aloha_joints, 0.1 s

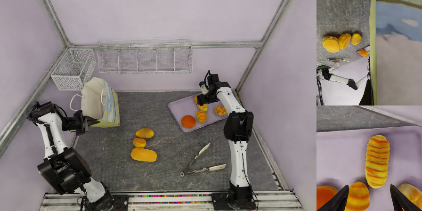R joints 3 139 132 -60 -5 -14, 564 -256 90, 38 11 -92, 30 -95 1, 73. L joints 34 91 89 -86 53 -60, 304 352 254, 46 -65 -60, 88 23 42, 2. Camera -121 57 881, 64 -1 -77, -2 -100 0
[0.601, 1.593, 1.556, -1.503, 0.927, -1.049, 0.02, 0.056, 2.432, 2.304, -1.047, -0.089, -0.242, 0.76]

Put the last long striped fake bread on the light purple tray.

[0.601, 1.593, 1.556, -1.503, 0.927, -1.049, 0.00, 0.122, 2.256, 2.065, -0.991, -0.105, -0.302, 0.77]
